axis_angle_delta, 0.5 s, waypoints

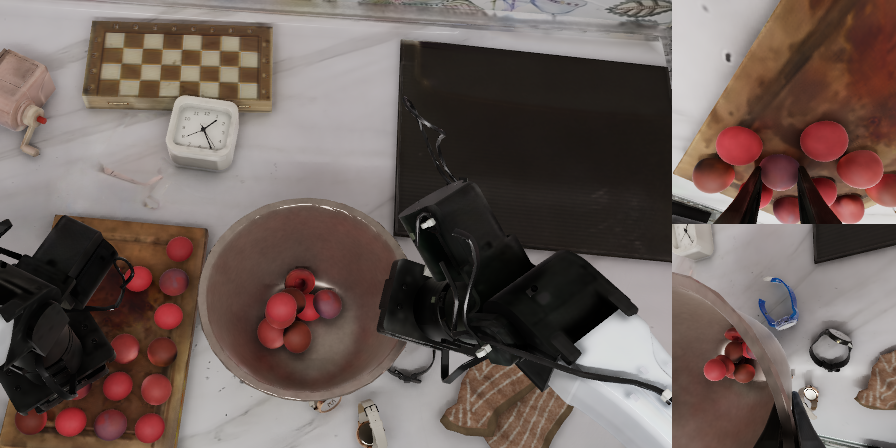R 232 -137 160, 30 26 -92, -18 -93 -32, 8. L 196 200 37, -3 0 -100, 57 -82 -2, 30. Camera -4 -7 863, 42 -9 -90, -4 -100 8

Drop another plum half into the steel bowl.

right position: 0.0 0.0 0.0; gripper: 0.0
left position: -0.5 -2.1 10.9; rotation: 0.05 -0.32 -0.94 2.1; gripper: 2.9
